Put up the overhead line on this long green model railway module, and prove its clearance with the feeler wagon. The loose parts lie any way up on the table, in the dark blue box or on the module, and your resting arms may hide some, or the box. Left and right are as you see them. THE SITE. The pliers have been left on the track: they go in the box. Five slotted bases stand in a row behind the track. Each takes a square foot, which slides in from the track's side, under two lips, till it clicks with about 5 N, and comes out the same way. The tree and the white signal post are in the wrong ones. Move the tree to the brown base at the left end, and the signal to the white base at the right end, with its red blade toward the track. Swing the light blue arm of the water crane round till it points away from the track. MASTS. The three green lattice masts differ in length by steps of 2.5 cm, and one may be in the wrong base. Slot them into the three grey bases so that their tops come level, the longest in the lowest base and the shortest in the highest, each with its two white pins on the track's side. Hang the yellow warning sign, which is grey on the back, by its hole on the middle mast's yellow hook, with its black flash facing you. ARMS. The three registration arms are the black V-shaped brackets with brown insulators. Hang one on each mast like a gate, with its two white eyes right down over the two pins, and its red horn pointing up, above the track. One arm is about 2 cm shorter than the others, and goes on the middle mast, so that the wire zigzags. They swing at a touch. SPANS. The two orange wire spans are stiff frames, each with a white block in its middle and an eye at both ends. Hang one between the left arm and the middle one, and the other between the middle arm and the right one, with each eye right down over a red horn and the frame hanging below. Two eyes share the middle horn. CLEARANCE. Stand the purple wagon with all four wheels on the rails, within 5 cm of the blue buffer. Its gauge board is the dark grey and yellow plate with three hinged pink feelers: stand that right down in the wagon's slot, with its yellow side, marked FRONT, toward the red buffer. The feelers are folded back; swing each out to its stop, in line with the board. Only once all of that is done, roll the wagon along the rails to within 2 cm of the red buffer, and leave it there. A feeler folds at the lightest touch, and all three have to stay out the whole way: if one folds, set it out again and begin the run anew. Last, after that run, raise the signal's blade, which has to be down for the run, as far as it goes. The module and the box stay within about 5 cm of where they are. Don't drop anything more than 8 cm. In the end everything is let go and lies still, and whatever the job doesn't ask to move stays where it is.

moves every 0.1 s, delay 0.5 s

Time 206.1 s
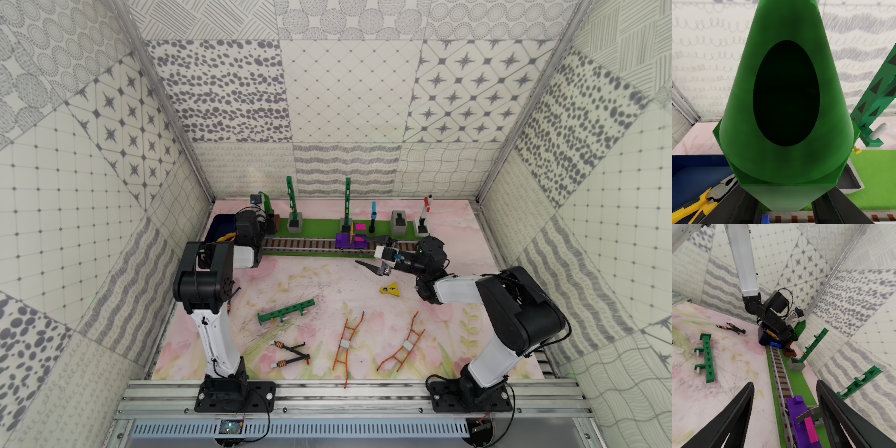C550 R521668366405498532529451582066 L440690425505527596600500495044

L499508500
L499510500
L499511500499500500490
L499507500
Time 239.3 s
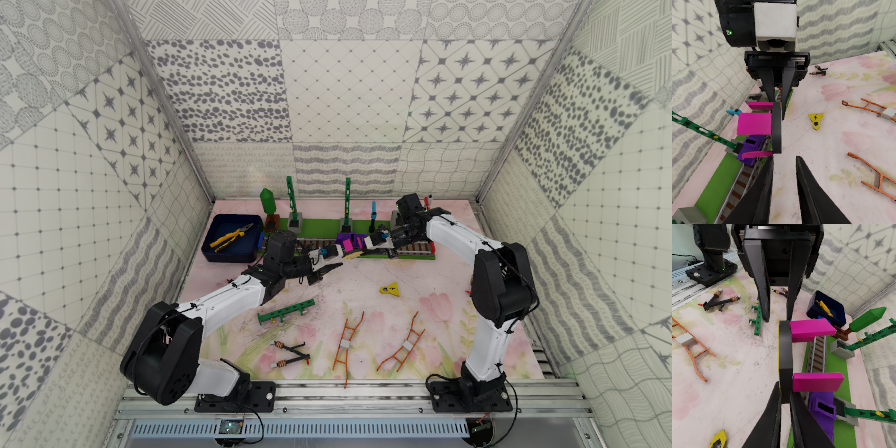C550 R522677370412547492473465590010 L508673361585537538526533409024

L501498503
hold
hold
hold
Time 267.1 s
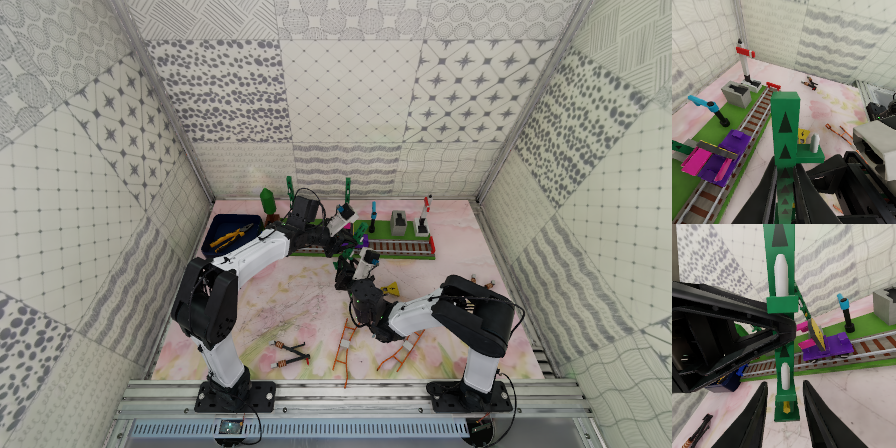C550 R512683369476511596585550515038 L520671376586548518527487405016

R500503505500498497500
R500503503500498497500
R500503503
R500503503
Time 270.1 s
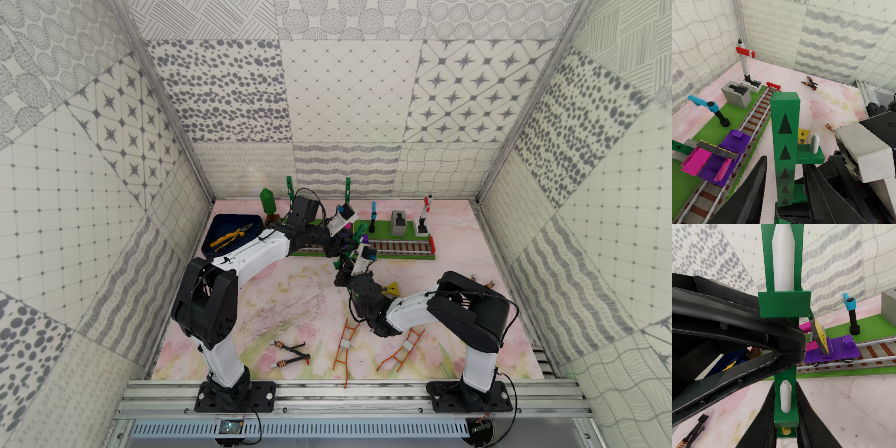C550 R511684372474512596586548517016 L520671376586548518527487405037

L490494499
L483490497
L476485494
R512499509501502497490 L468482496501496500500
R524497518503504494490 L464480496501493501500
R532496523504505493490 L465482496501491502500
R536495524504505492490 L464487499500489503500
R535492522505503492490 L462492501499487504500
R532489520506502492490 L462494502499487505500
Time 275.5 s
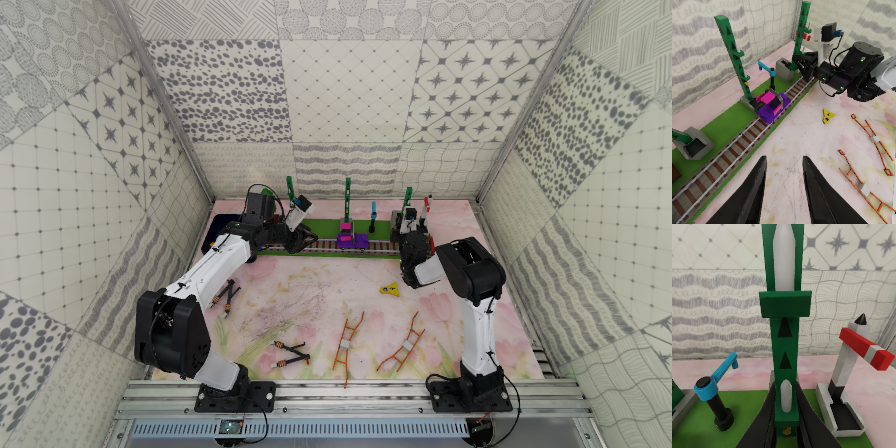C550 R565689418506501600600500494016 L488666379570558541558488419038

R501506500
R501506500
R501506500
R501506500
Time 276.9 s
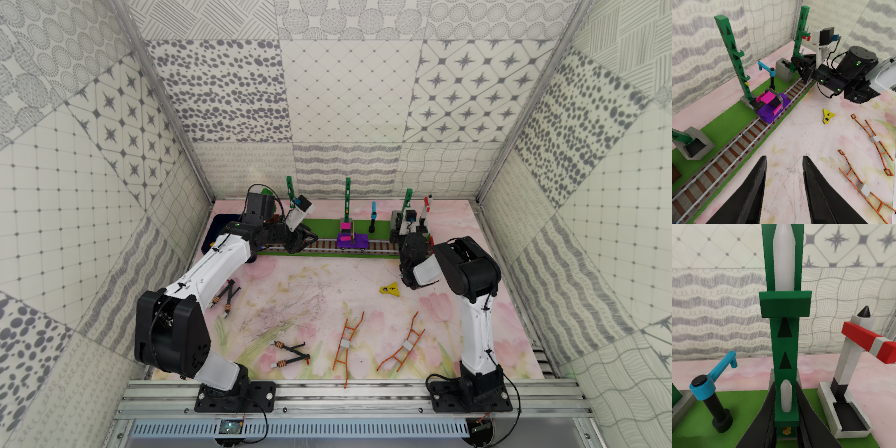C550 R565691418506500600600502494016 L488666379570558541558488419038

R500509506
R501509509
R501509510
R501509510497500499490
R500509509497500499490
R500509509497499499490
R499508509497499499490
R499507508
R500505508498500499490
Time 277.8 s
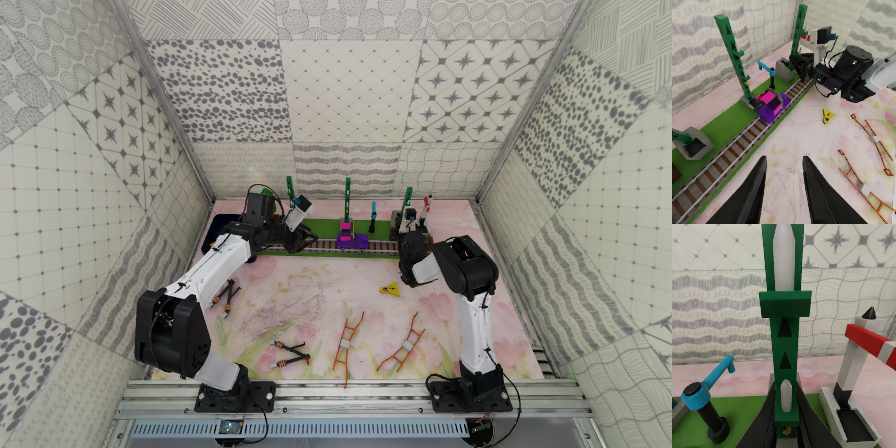C550 R565691421506498600600503494016 L488666379570558541558488419038

R500505505
R500505503
R499506501
R499506501
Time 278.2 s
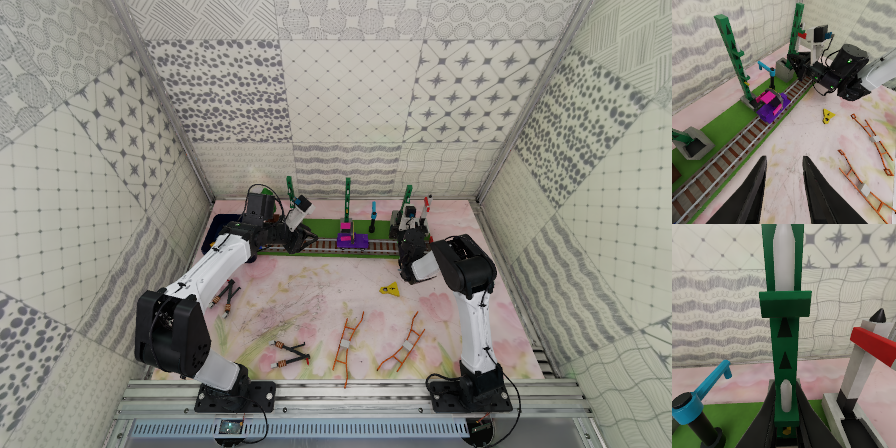C550 R565691424506497600600503494016 L488666379570558541558488419038

R500505501
R499505501
R500505501
R500505501
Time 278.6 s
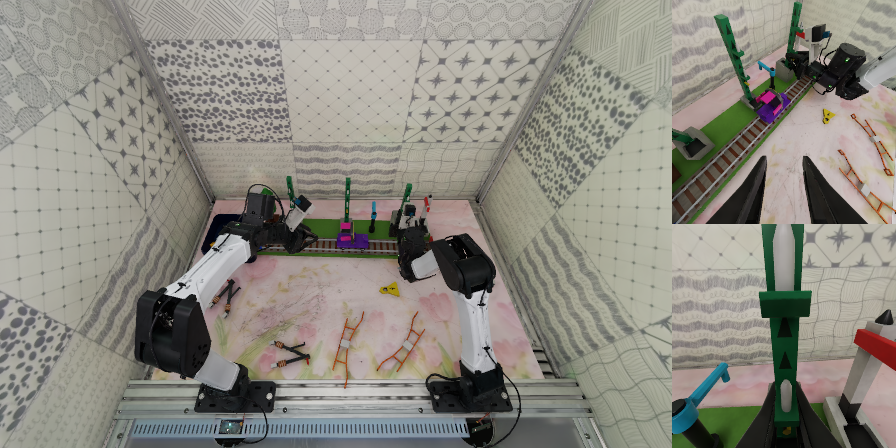C550 R565691425506497600600503494016 L488666379570558541558488419038

R500505500
R500505500
R500505500
R500505500
R500505500
R500504503500499499490
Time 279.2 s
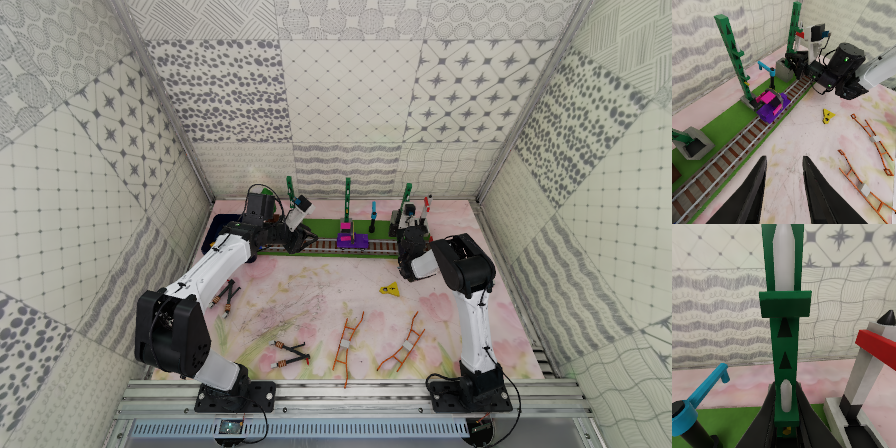C550 R565691425506497600600503494016 L488666379570558541558488419038

R500504507
R500502509501500499490
R501502509
R500502508501500500490
R500501508
R500500510
R500500511
R500500507
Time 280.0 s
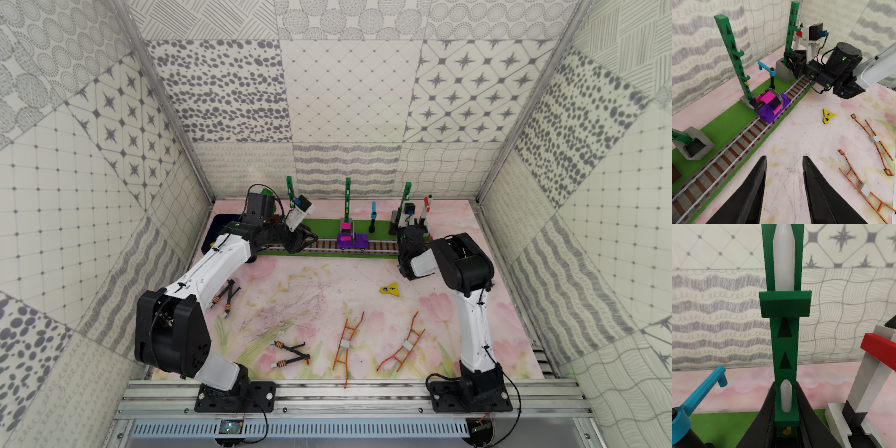C550 R565691427506496600600502494016 L488666379570558541558488419038

R500500503
R500500503
R500500503
R500500503
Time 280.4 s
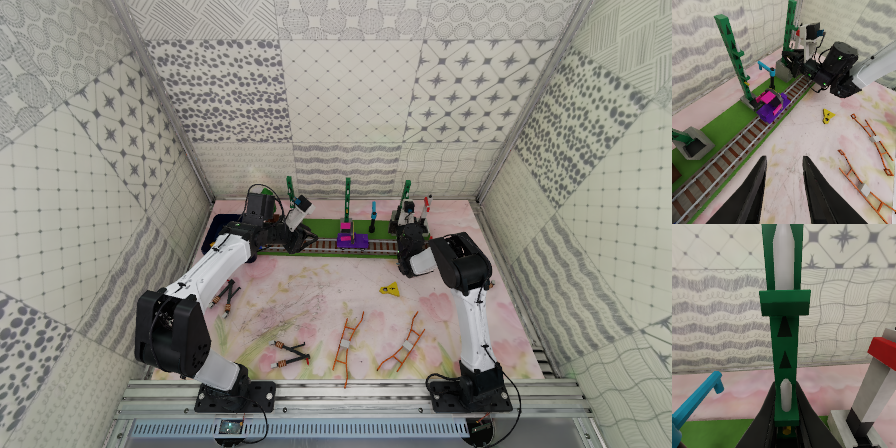C550 R565691430506495600600502494016 L488666379570558541558488419038

R500500503
R500500503
R500500503
R500500503
R500500503
R500500503
R500500503
R500500503
R500499502 L487506495496495502500
R500499501 L473511489491491505500
R500498500 L471513487490490505500
R500499500499500500523 L464516480488487507500
R500499500499500500523 L463518474486486507500
R500498500499500500520 L467518474487488507500
R498491495 L464522473485487507500
R496491491 L462525471483486508500
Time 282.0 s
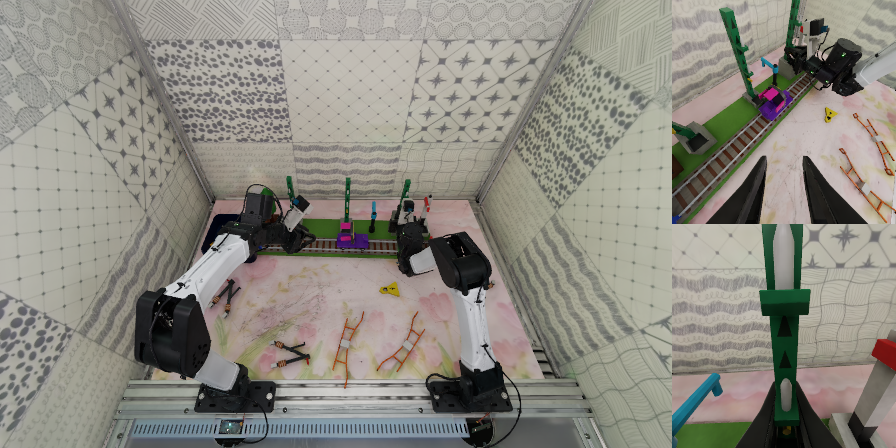C550 R565691430506495600600502494016 L485668379568560542561486422038

R495492489 L466524473484488507500
R496492479 L464524471484487507500
R497492471 L463524469484486507500
R496491471 L467522470485488507500
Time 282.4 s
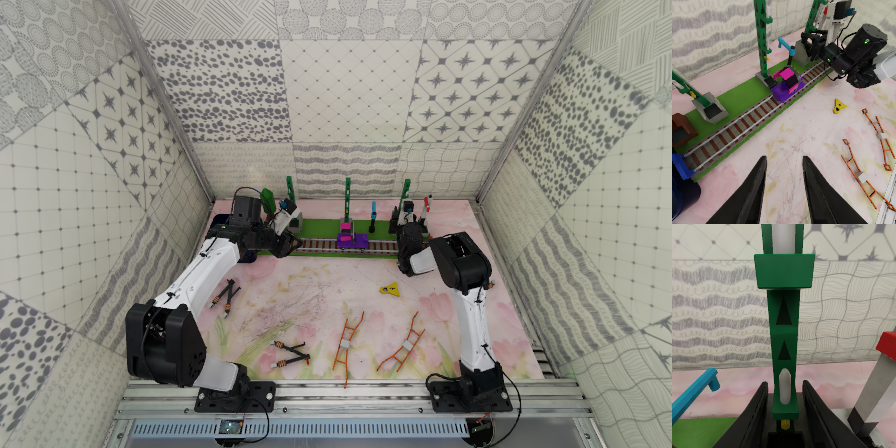C550 R565693431506498600600501494037 L475670376559567545571484431038

R489490468501498498500 L469520471485488507495
R484489464501496495500 L470520471485489506495
R480490458500495493500 L467521470485488506500
R483485470502497495500 L475517474488491505500
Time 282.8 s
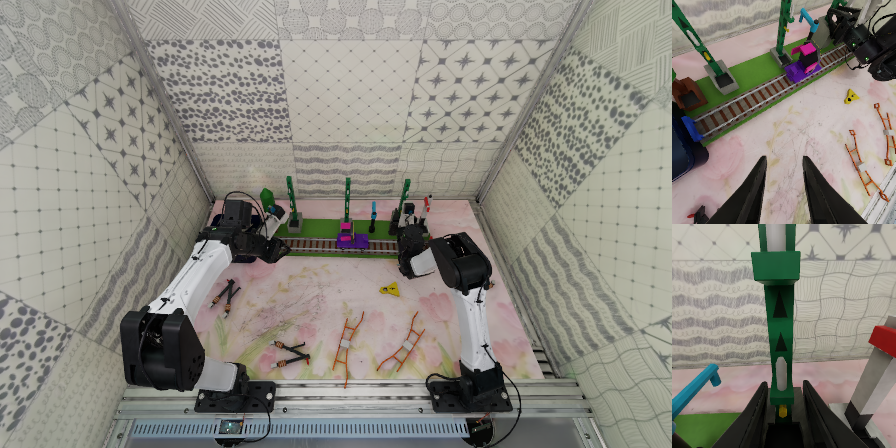C550 R566694429506498600600502494038 L466674373550575543578482441038

R480482473503496493500 L476518472487491505500
R479474474504495493500 L474518471486490506500
R477473471504495492500 L470519469485488506500
R471475474503493490500 L465522466483486507500
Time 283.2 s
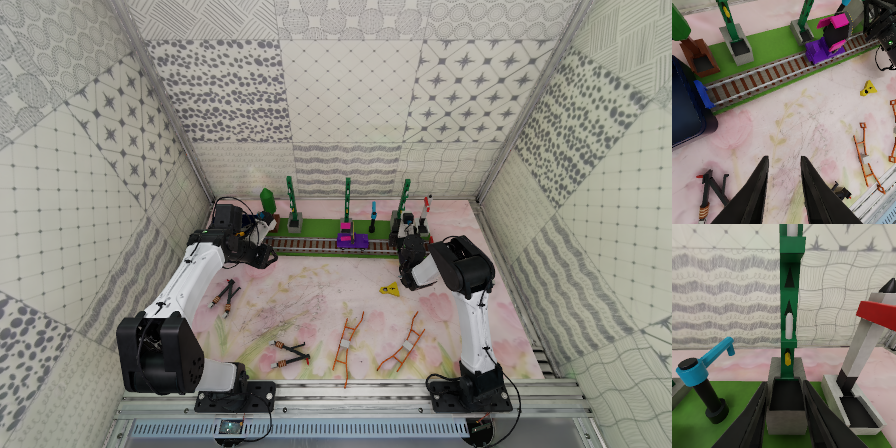C550 R564698419503503600600499497038 L456679368541582540586481453034

R468479480502492488500 L463524464482485508500
R475480486502494490500 L469522467484488506500
R475482498501494489462 L469523466483488507500
R473484508500493488462 L467525465481487507500
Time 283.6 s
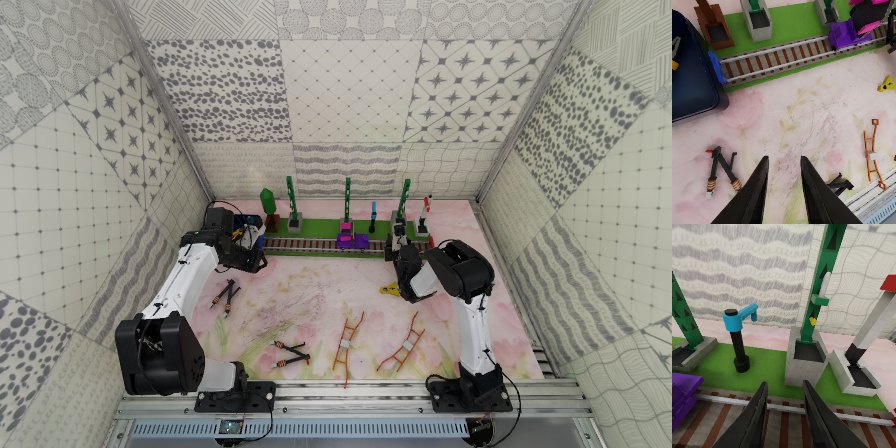C550 R557705408496514599599489506038 L447683364532588536592481464034

R475481513501494490483 L471524467482488506500
R480475510504496495500 L470526466481487505500
R488477504505498498500 L472524466482488505500
R493477501506499500500 L473523465482488505500
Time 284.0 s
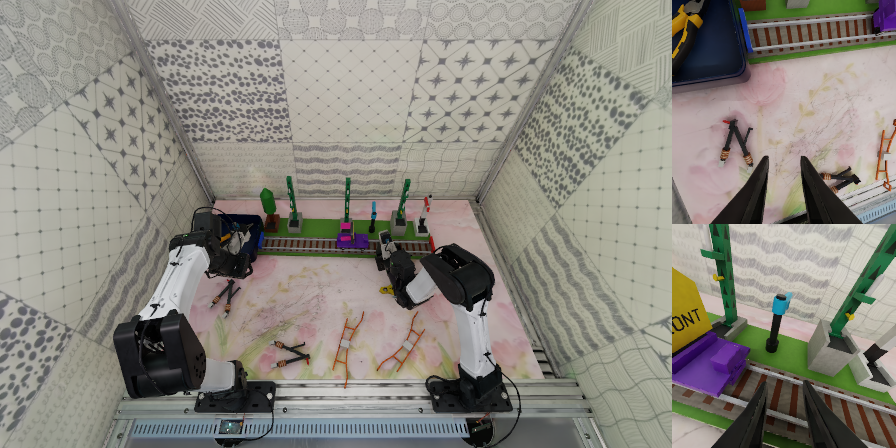C550 R548707402488521597596478516038 L437686360522592531596484478034

R493473502508499502500 L483519470485492503500
R493470503509499503500 L490520473487494502500
R493469503509499504500 L494522475488496501500
R493470504509499504500 L495524476488496501500
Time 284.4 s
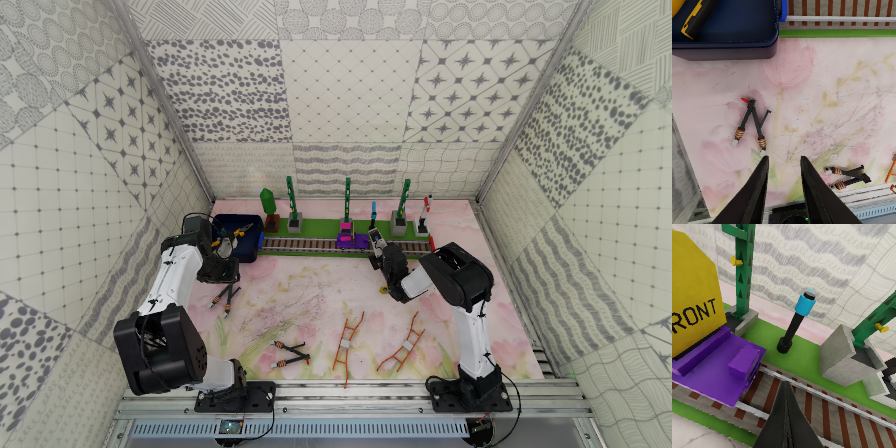C550 R542710404486529595592468523000 L425691355512597523599490493034

R495472504508500504500 L495522479490496500500
R497478504507500503500 L496519481492496500500
R499487502504500502500 L496517482493496500500
R500496501 L497517483492497501500
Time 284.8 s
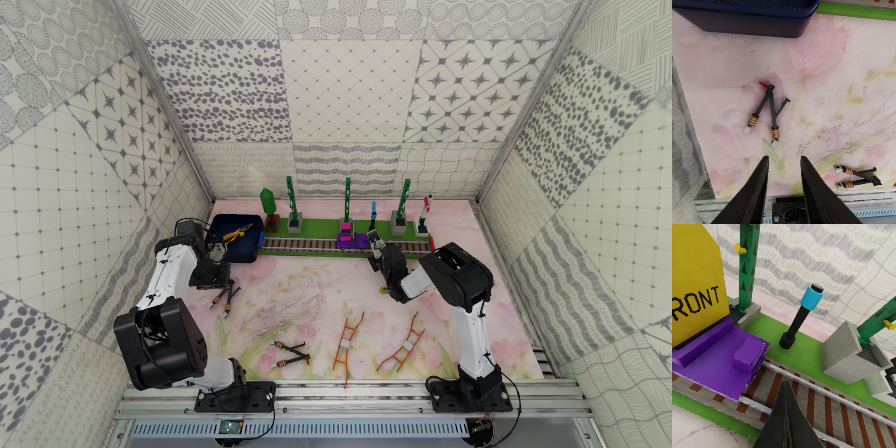C550 R542711403486531594591466525000 L419694351506599516600493501034

L497517483492497500500
L497516483492497500500
L499514482493497500500
L501511483493498500500
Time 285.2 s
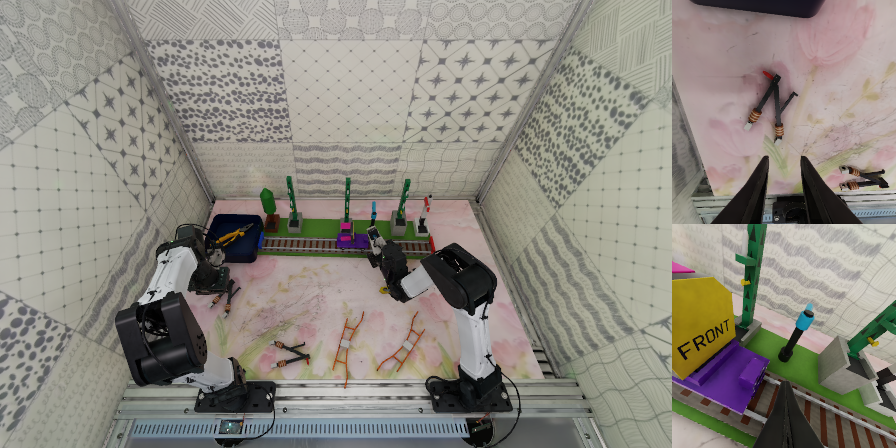C550 R540704404484524596592467523000 L417698349505599511600494504034

L502509483493498499500
L502508484494498499500
L502508484494499499500
L502508484494499499500
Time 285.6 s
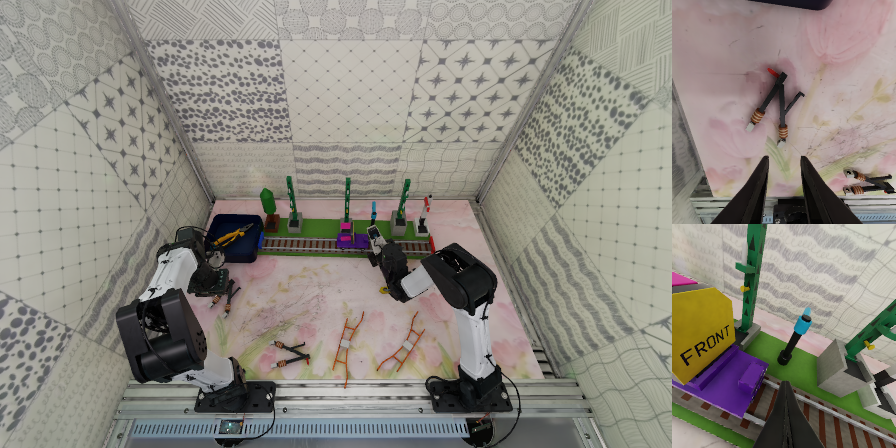C550 R540703404484523596592467523000 L415701348504599510600496506034

L502506485494499499500
L502504490496499499500
L502502493
L501501495
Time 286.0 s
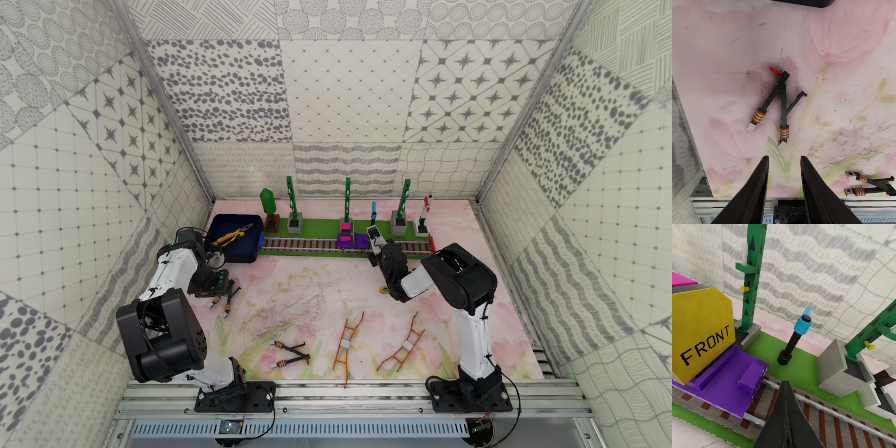C550 R540703404484523596592467523000 L415702348503599510600496506034

L501500497
hold
hold
hold
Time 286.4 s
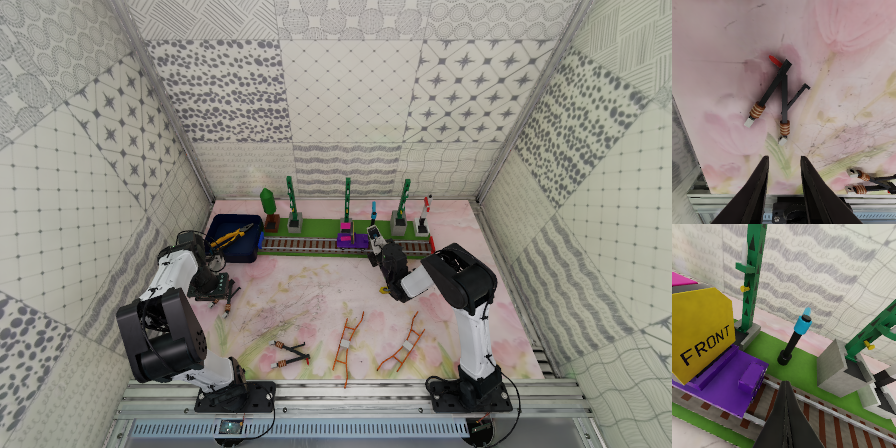C550 R540703404484523596592467523000 L415703346503600506600496507034

hold
R497503500
R495505500
R493507501
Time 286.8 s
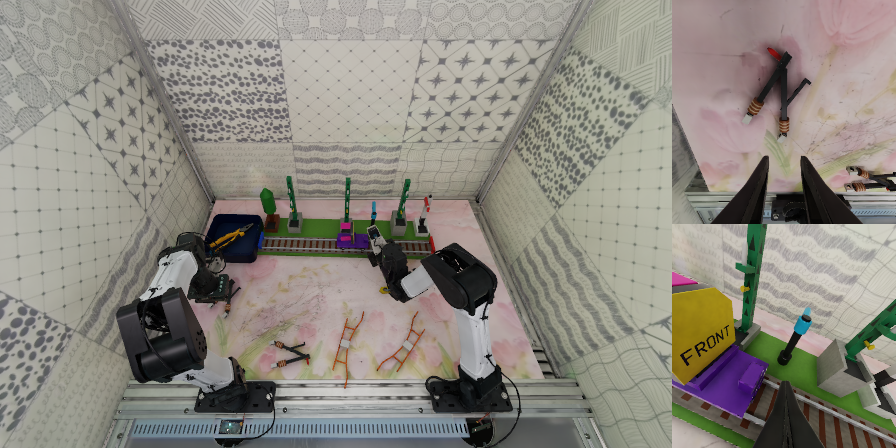C550 R540703404484523596592467523000 L416704344504600505600496508034

R490510500
R489511500
R489514500
R490515500
R490515500498502499500
R487516500497503499500
R484518499497503499500
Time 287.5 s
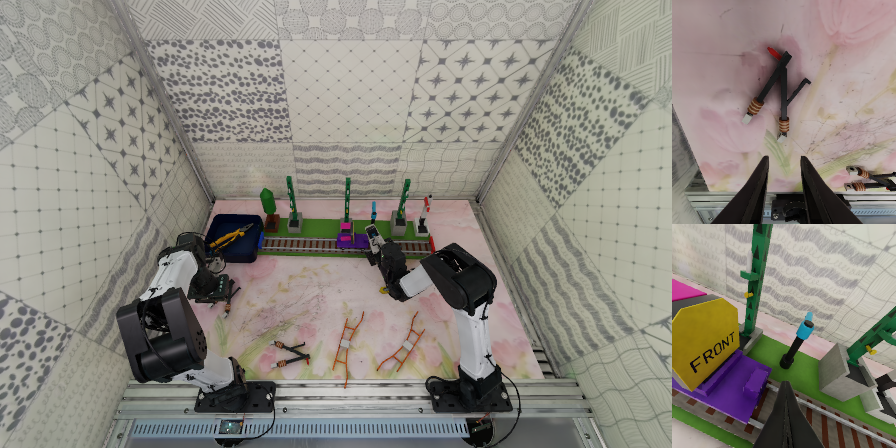C550 R538702405483522596592468523000 L416704344504600505600496508034

R478518500497502499500
R473520499496502499500
R466521499496502499500
R462521498495502499500
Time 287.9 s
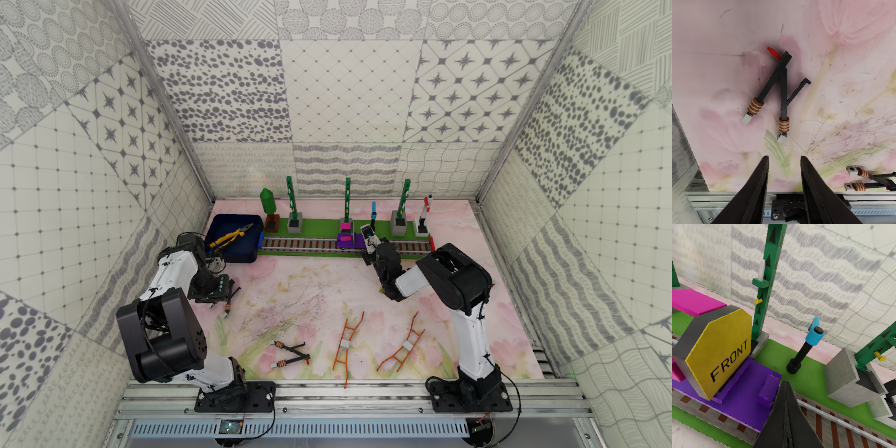C550 R534701405482520596592467524000 L416704344504600505600496508034

R460521498495502499500
R461521498495503498500
R475522499495504498500
R476523500495504497500
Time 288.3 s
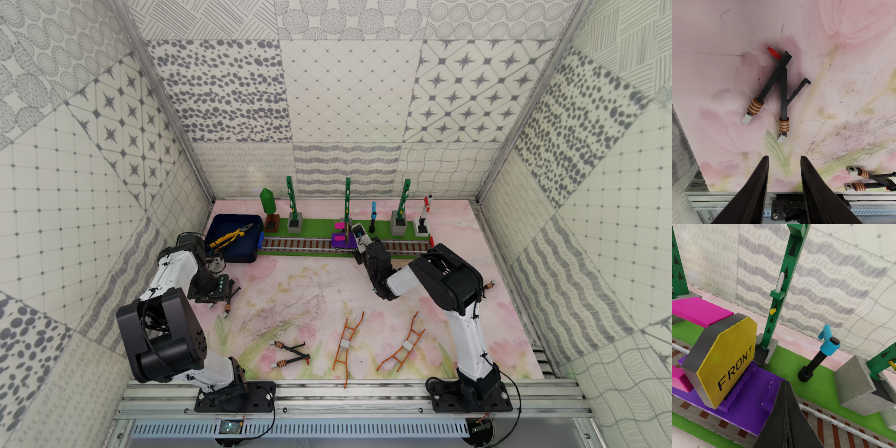C550 R526701406483519597592467523000 L416704344504600505600496508034

R472523500495503497500
R478522500495503498500
R473522497495502498500
R471523497495502498500
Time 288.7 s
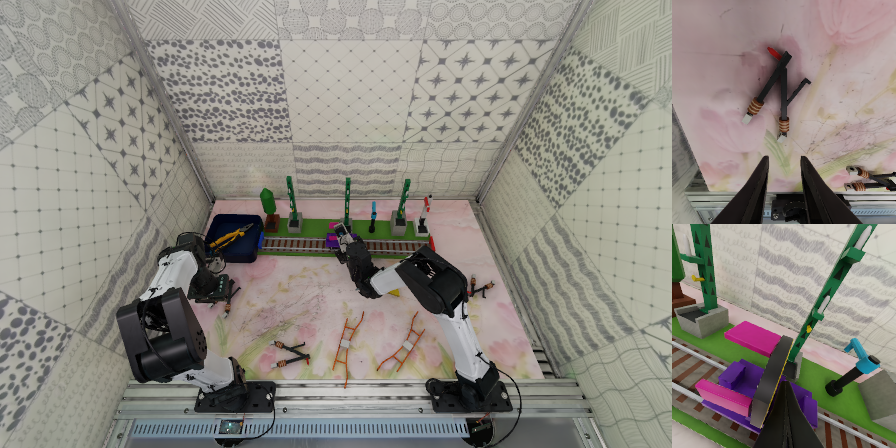C550 R511700406481518596592468524000 L416704344504600505600496508034

R466522499496503498500
R464523498496502497500
R467523496496502497500
R470524497496502497500
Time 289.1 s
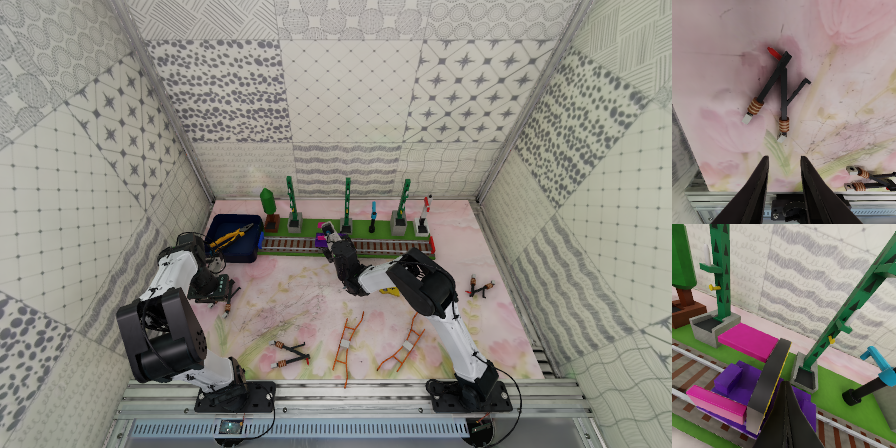C550 R502700407482519597592468523000 L416704344504600505600496508034

R473525498496502497500
R474525498496502497500
R477525498495502496500
R479525497496502496500
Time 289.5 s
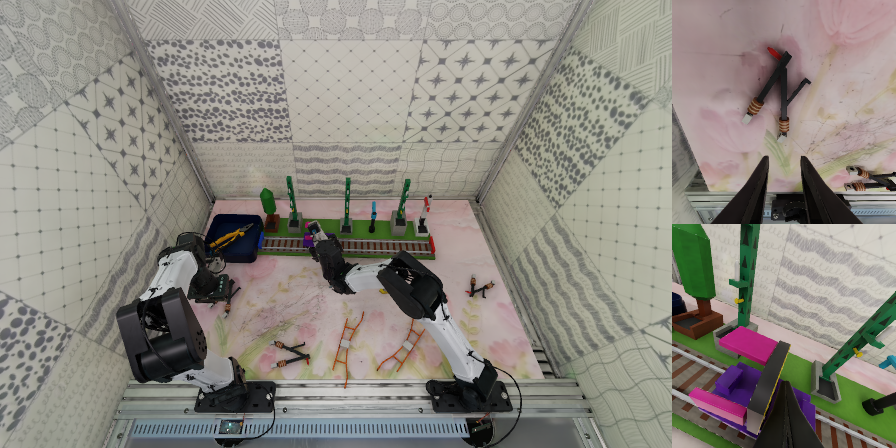C550 R490699407482519597592469523000 L416704344504600505600496508034

R487525497496502496500
R489526497496502497500
R490527497496502497500
R490526498496502497500
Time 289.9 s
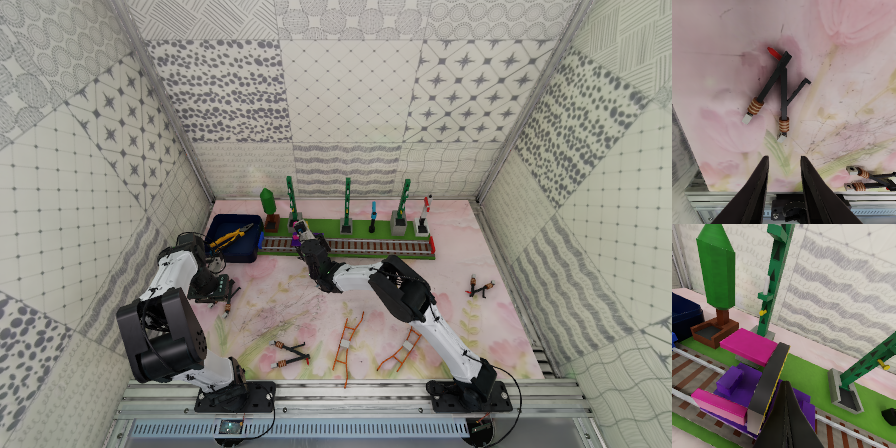C550 R480699408482519597592469523000 L416704344504600505600496508034

R490526497497502497500
R491525496497502497500
R491525496497502497500
R494525496497501497500
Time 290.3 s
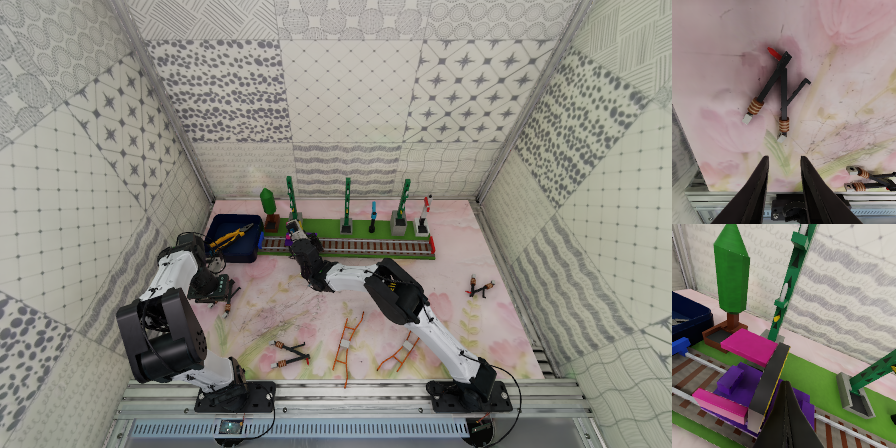C550 R475699408482520596592469523000 L416704344504600505600496508034

R494525496497501497500
R494525496497501498500
R495525497497501498500
R496525496497501498500
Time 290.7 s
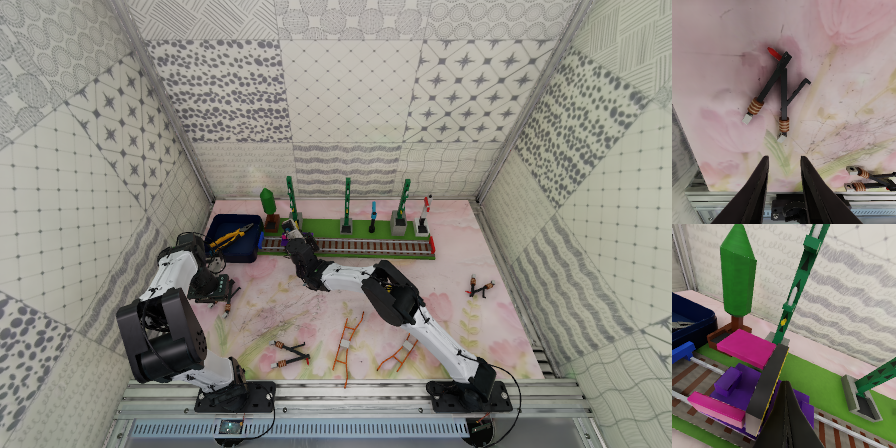C550 R472699408483520597592469523000 L416704344504600505600496508034

R498525496497501498500
R498525496497501498500
R499525496497501498500
R499524496497501498500
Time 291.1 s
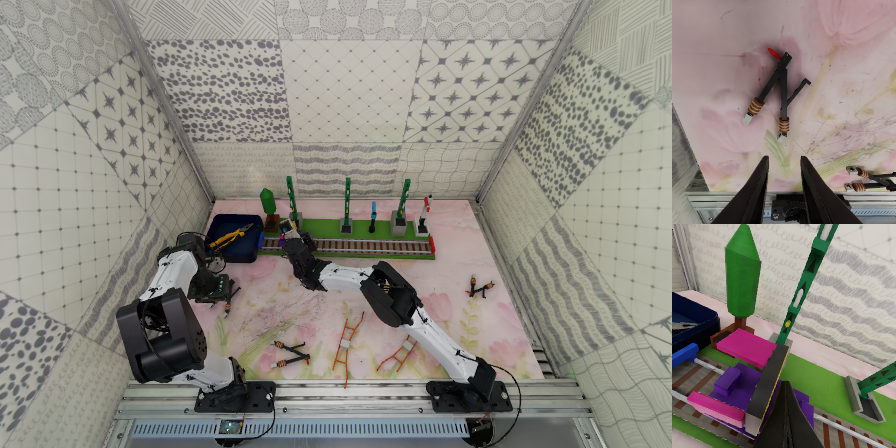C550 R470699408483520596592468523000 L416704344504600505600496508034

R499522496498501497500
R499515497
R500505499
R501502500
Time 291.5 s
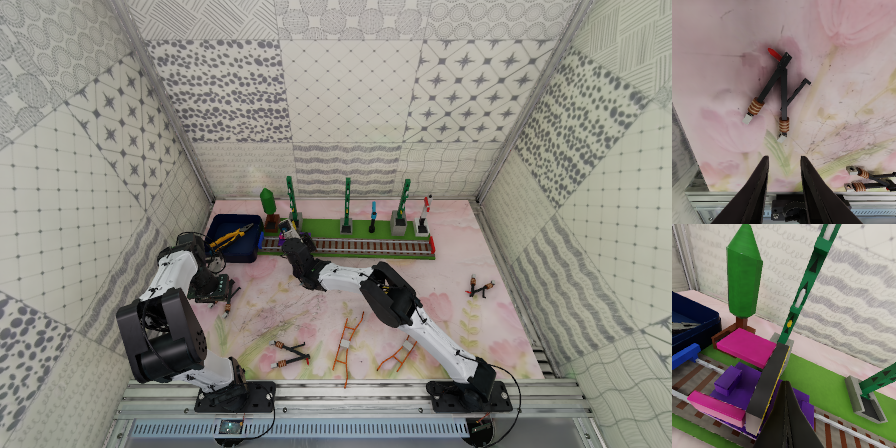C550 R470699408483521596592469523000 L416704344504600505600496508034

R502502501
R502502501
R501502501
R501502501
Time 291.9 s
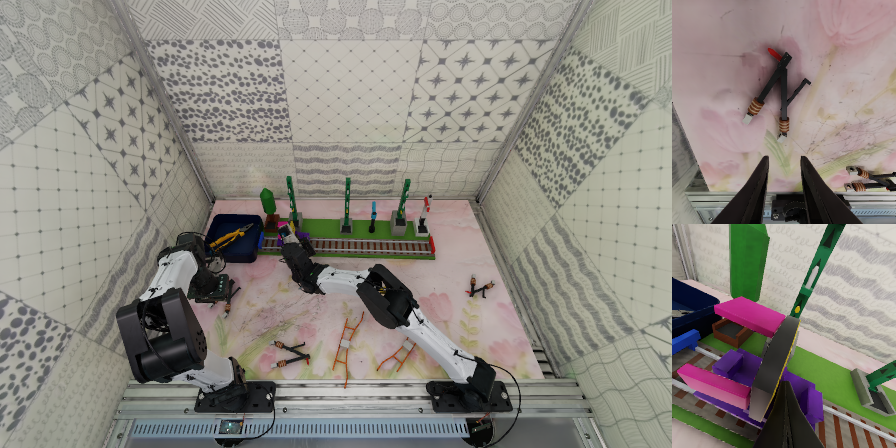C550 R469704407484523596592467522000 L416704344504600505600496508034

hold
R501501501
hold
R501502500
hold
R499501500
R496501500
R491501500
R487501499
R483502498
R482502497
R486502497
R488503496
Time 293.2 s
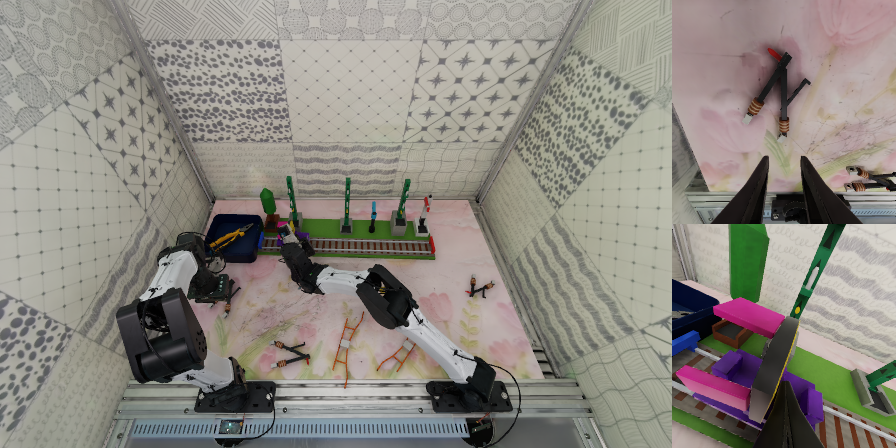C550 R469704408485522596592467522000 L416704344504600505600496508034

R490502496
R489502497
R491502496
R491502496
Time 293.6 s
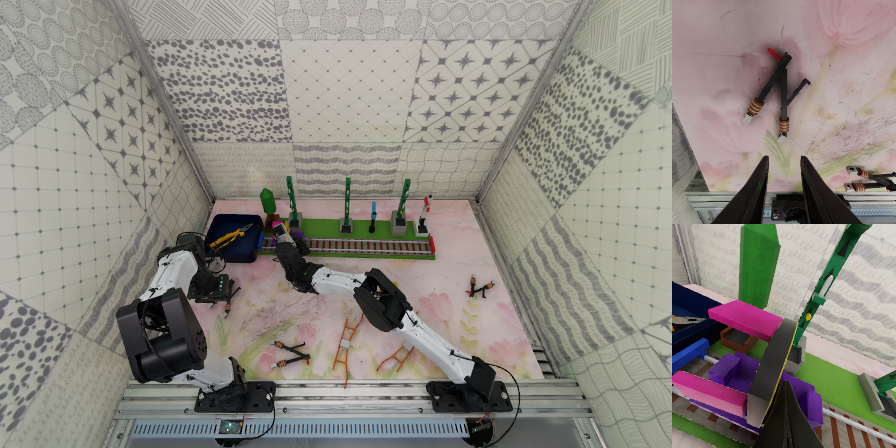C550 R464704408485521597592468521000 L416704344504600505600496508034

R490502496
R490502496
R492502496
R496503496
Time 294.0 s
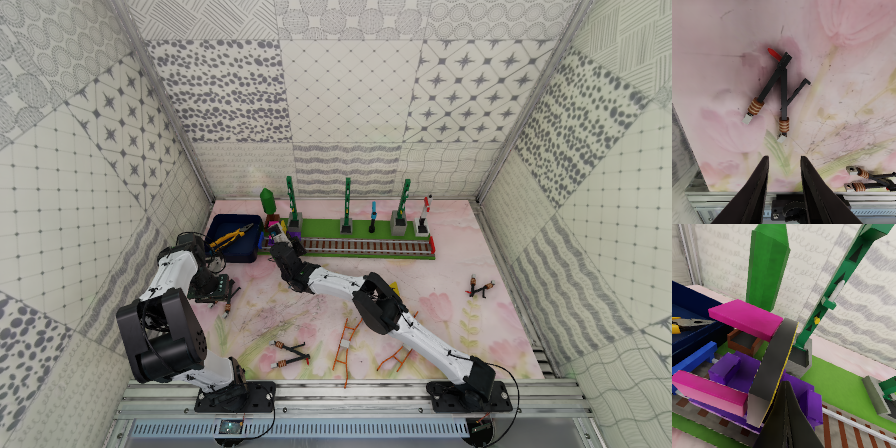C550 R461704408485521597592467521000 L416704344504600505600496508034

R497502496
R497502496
R497503496
R497502497
